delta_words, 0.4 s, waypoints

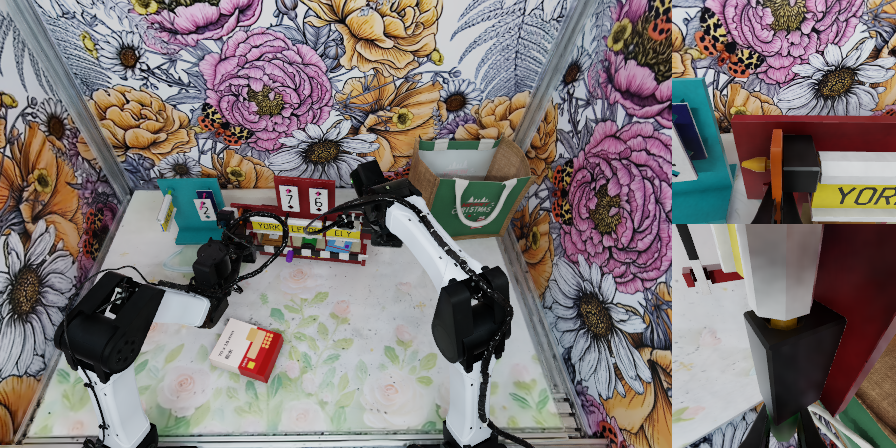R 139 705 582, 28 84 46, 10 -51 86, 17. L -224 732 619, 12 7 99, 99 -1 -12, 4. Camera 885, 1 76 65, 100 -1 0

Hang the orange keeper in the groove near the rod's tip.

R left 4 away 1 tipleft 1 close 14 L left 2 down 11 near 1 tipnear 1 close 4
